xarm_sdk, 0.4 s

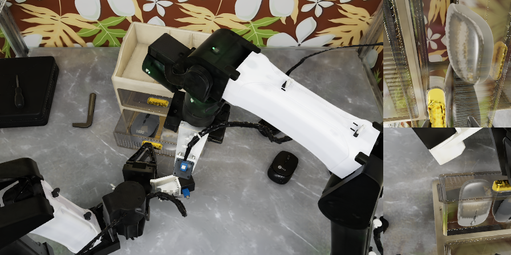R 247 -1 235, 24 8 -97, 23 96 14, 62. L 265 102 128, 99 -12 -10, -9 5 -99, 27. Camera -125 4 779, 57 0 -82, 0 -100 0
right.set_servo_cartesian([247.3, -1.5, 235.1, 171.8, 12.5, 164.9])
right.set_gripper_position(553)
left.set_servo_cartesian([265.2, 102.4, 127.5, -95.6, 2.0, -97.0])
left.set_gripper_position(244)

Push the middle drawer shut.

right.set_servo_cartesian([247.1, -1.2, 235.3, 171.8, 12.5, 164.9])
right.set_gripper_position(552)
left.set_servo_cartesian([312.3, 78.0, 136.3, -94.6, 0.5, -100.0])
left.set_gripper_position(248)
